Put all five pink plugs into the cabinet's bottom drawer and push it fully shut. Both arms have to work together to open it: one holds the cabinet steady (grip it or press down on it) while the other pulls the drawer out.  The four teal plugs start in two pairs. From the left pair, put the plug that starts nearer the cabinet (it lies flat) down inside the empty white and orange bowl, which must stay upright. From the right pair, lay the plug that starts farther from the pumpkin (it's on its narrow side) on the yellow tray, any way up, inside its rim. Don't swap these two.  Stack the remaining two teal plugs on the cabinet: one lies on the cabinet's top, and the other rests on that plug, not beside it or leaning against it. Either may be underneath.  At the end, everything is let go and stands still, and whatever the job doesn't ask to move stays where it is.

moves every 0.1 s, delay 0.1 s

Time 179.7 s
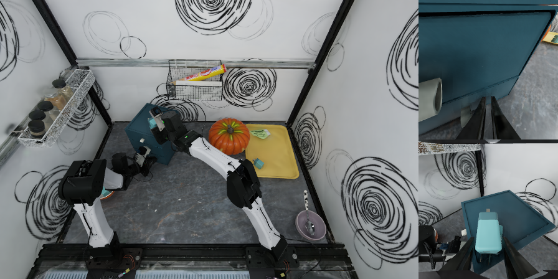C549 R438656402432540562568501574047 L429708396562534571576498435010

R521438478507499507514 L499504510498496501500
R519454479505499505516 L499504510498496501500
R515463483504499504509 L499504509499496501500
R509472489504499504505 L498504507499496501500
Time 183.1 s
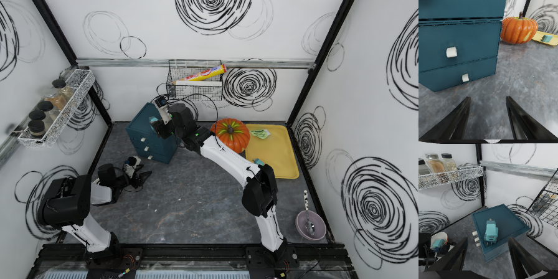C549 R445636395429530564567501574068 L423704378560535572578497437059

R499505500 L499499502
R499504500
R499504500
R499504500
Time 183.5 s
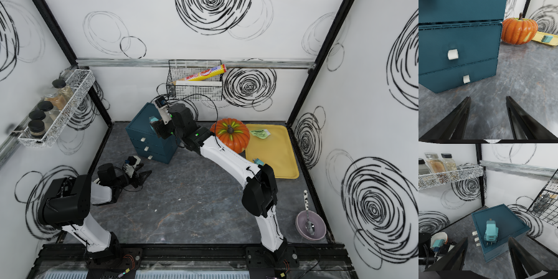C549 R445636395429530564567501574068 L422703378560535572578498437059

R499504500
R499504500
R499504500
R499503500
R499502500
R499502500
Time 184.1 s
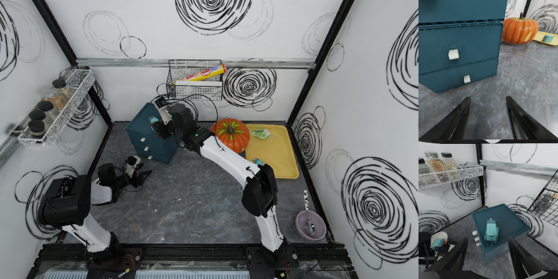C549 R445636395429530564567501574068 L422704379559535573578498437059

R499502501
R499502501
R499502501
R499502501
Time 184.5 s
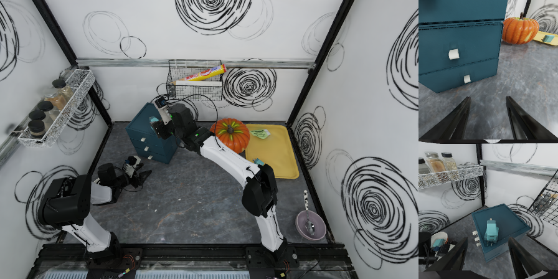C549 R445636395429530564567501574068 L422704379559535573578498437059

R499502501
R499502501
R499502501
hold
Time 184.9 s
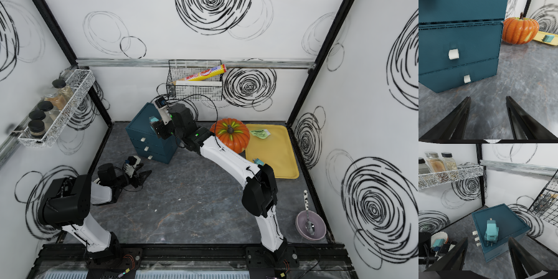C549 R445636395429530564567501574068 L422704379559535573578498437059

hold
hold
hold
hold
